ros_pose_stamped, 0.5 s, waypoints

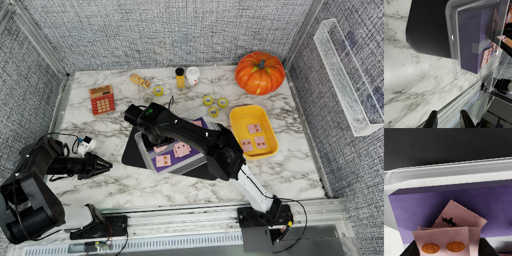R 283 77 83, 11 1 -99, 30 -95 2, 55. L 194 266 101, 12 -76 -64, 12 -63 77, 24. Camera -87 -25 889, 47 -3 -88, -6 -100 0
right_pose: {position: {x: 0.2831, y: 0.0772, z: 0.0834}, orientation: {x: 0.987, y: 0.153, z: 0.055, w: 0.001}}
right_gripper: {position: 0.0554}
left_pose: {position: {x: 0.1939, y: 0.2662, z: 0.1011}, orientation: {x: 0.902, y: 0.079, z: 0.029, w: 0.423}}
left_gripper: {position: 0.0244}

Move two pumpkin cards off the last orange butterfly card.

right_pose: {position: {x: 0.2903, y: 0.0796, z: 0.0796}, orientation: {x: 0.986, y: 0.157, z: 0.062, w: -0.011}}
right_gripper: {position: 0.0497}
left_pose: {position: {x: 0.1938, y: 0.2662, z: 0.1010}, orientation: {x: 0.902, y: 0.078, z: 0.028, w: 0.423}}
left_gripper: {position: 0.0248}
